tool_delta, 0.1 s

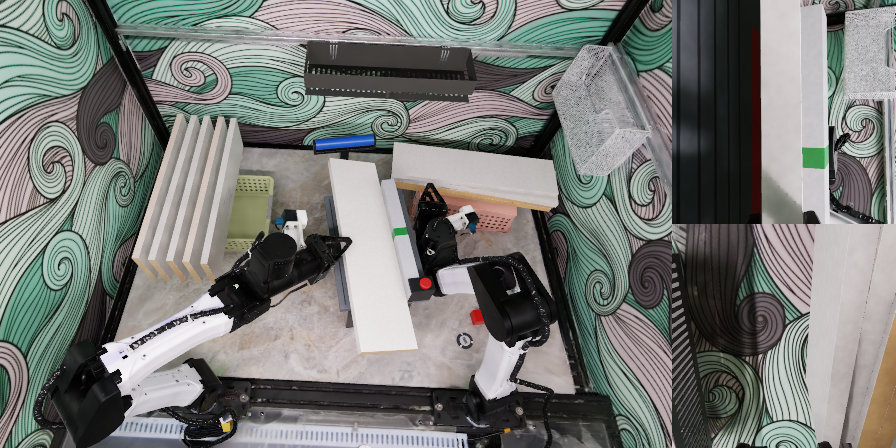R 250 821 590, 10 1 99, 0 100 -1, 29. L 33 725 385, 78 27 56, 30 -95 4, 17. Camera 1000, 2 86 51, 100 -2 0

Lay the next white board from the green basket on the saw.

R500500500500500500501 L492482513518499506519
